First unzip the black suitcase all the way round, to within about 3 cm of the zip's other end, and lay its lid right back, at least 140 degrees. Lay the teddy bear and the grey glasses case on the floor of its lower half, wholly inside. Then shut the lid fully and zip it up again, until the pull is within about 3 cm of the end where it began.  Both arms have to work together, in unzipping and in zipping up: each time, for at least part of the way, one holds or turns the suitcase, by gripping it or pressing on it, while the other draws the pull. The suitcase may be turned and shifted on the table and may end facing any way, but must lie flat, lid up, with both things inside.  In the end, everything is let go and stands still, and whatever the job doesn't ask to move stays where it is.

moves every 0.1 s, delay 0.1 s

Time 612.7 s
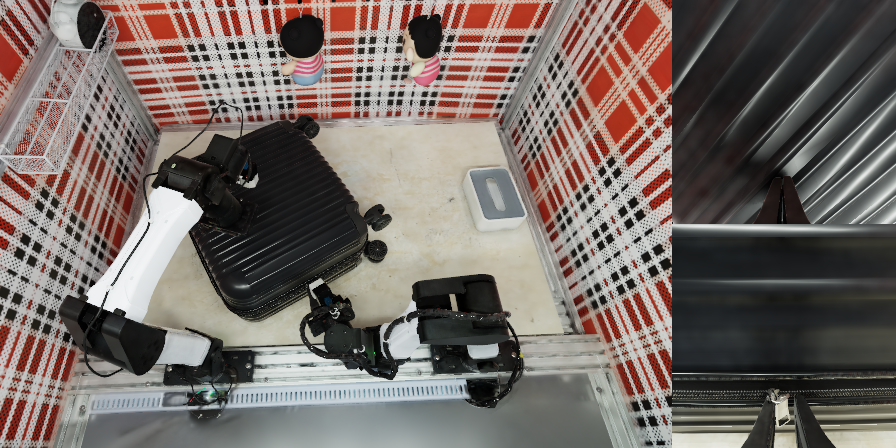C560 R482710329449517584585497553016 L449679350508598520596498472000

R501498499 L486530469478499509500
R500498499 L487529469478499509500
R500498499 L487530469478499509500
R500498499 L487529469479499509500
R500498499 L487529469479499509500
R500498499 L487529469478499509500
R500498499 L487530469478499509500
R500498499 L487530469478499509500
R500498499 L487529469479499509500
R500498500 L487529469479499509500
R499498500 L487529469479499509500
L487530469478499509500
L486530469478499509500
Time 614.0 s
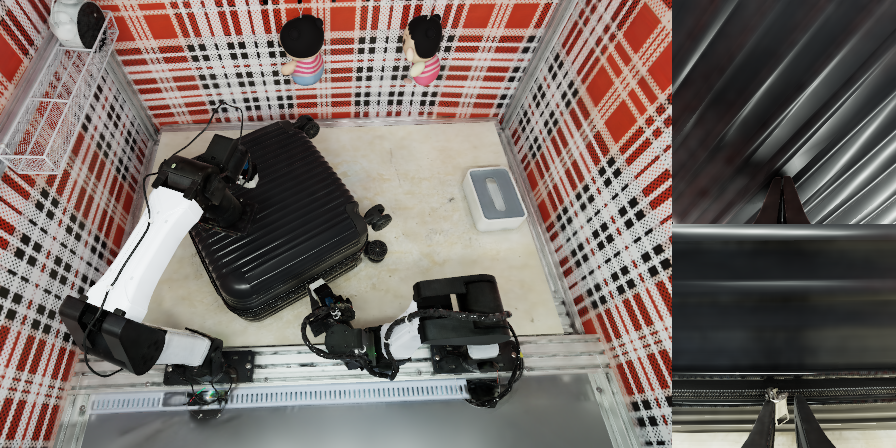C560 R483710329449517584585497553016 L449679350508598520596498472000

L486530469478499509500
R499499500500500501484 L487530469478499509500
R498499500500500501484 L487530469478499509500
R499499500500500500493 L487529469479499509500
R499499500501500500493 L487529469479499509500
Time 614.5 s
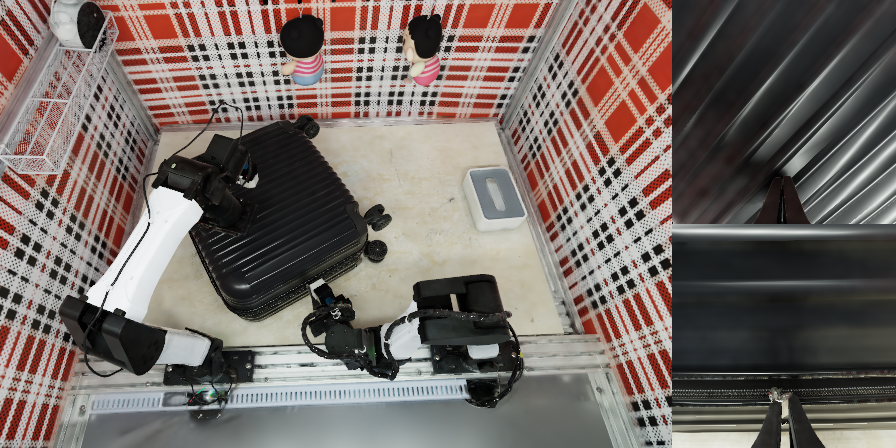C560 R483710329448517584585498553008 L449679350508598520596498472000

R499499500501500500493 L487529469478499509500
L487530469478499509500
L487530469478499509500
L487529469479499509500
L487529469479499509500
L487529469479499509500
R505498504501501500493 L487530469478499509500
R511497508502502500493 L486530469478499509500
R516498512502501501493 L486530469478499509500
R521498514503500501493 L487529469479499509500
R526499515503499501493 L487530469478499509500
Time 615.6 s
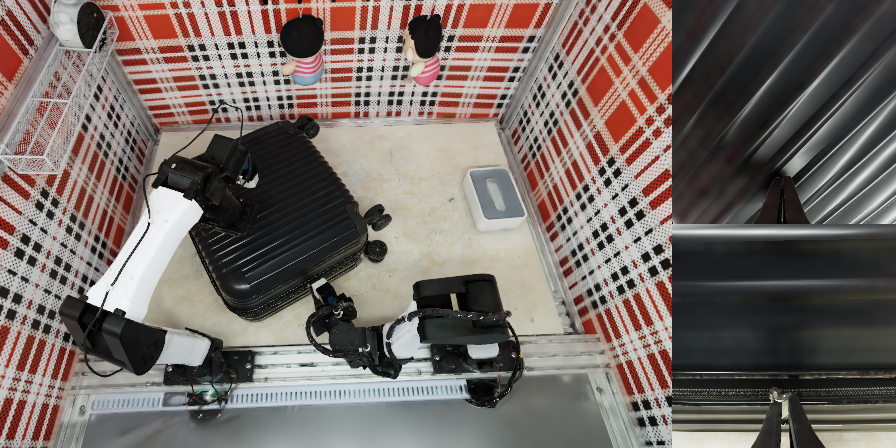C560 R483710329446516583584498555008 L449679350508598520596498472000

R530499517502498501493 L487530469478499509500
R535500520 L487530469478499509500
R539500522501502499493 L487529469479499509500
R541500524501506500493 L487529469479499509500
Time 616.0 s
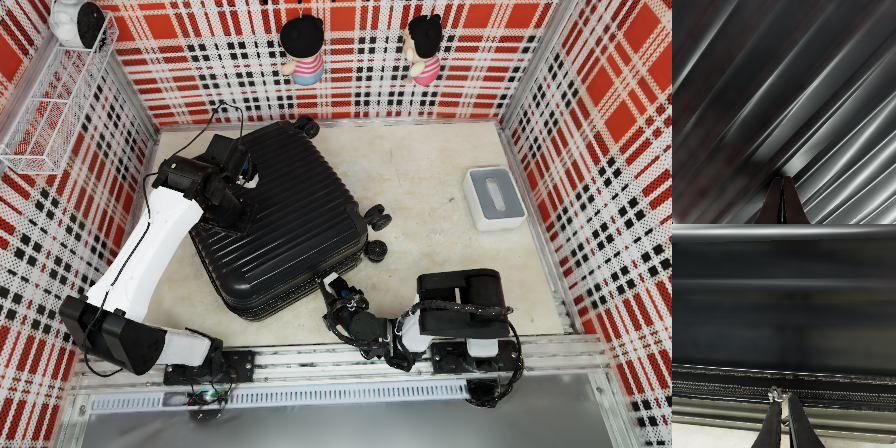C560 R488710332439514578578499562008 L449679350508598520596498472000

R542501524501509501493 L487529469478499509500
R537501521501510502493 L487530469478499509500
R534500519502509503493 L487530469478499509500
R532499517502508503493 L487529469479499509500
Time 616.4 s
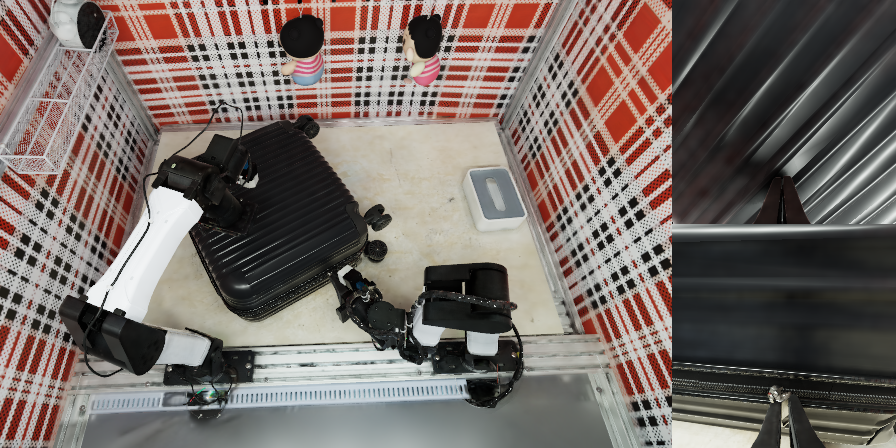C560 R495710336437513576577499564008 L449679350508598520596498472000

R528499515502507504493 L487529469479499509500
R526499514501508503493 L487529469479499509500
R525499513501508502493 L486530469478499509500
R526499513500508501493 L486530469478499509500
